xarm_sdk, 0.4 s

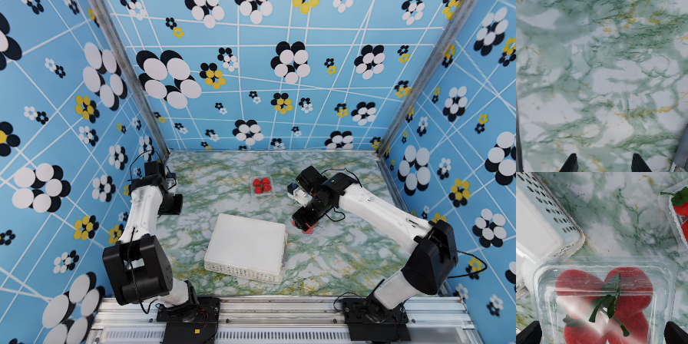R 263 -96 162, 14 13 -98, 66 -75 -1, 88. L 299 393 153, 24 8 -97, 5 -100 -7, 40. Camera -117 71 885, 63 1 -77, 0 -100 -1
right.set_servo_cartesian([262.9, -96.4, 161.6, -179.6, -11.3, 41.0])
right.set_gripper_position(803)
left.set_servo_cartesian([298.7, 393.3, 152.8, -175.7, -14.0, 1.6])
left.set_gripper_position(361)

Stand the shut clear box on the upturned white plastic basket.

right.set_servo_cartesian([250.3, -35.6, 169.2, -179.6, -11.9, 40.1])
right.set_gripper_position(769)
left.set_servo_cartesian([298.8, 393.3, 152.8, -175.7, -14.0, 1.5])
left.set_gripper_position(366)
